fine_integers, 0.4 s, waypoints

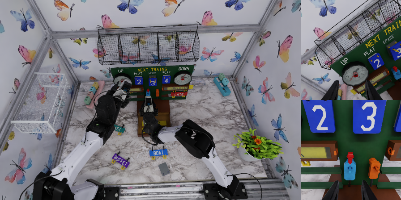R 462 47 143, 100 0 0, 0 -100 -1, 37. L 412 167 341, 98 -19 -9, -21 -82 -54, 40. Camera -89 36 945, 57 0 -82, -3 -100 -2
46228,4731,14314,-22202,201,-22109,3665,41237,16684,34137,-19927,7981,-19359,3969

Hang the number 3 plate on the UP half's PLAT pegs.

46485,2204,24944,-22121,175,-22200,6610,41237,16681,34135,-19942,7990,-19342,3966
